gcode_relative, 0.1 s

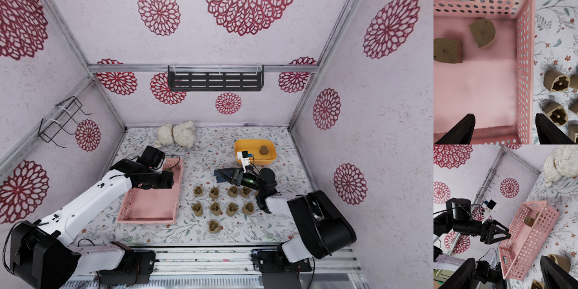R 299 -66 197, 33 94 4, 48 -14 -87, 72. L 279 189 138, 30 -12 -95, -3 -99 12, 67. Camera -52 -41 799, 64 -1 -77, -1 -100 0

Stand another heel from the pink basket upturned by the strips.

T1 G91 G1 X0.0 Y0.0 Z0.0 A0.0 B0.0 C0.0 S72.5
T2 G91 G1 X9.0 Y11.3 Z-3.2 A0.6 B-0.9 C0.0 S67.3
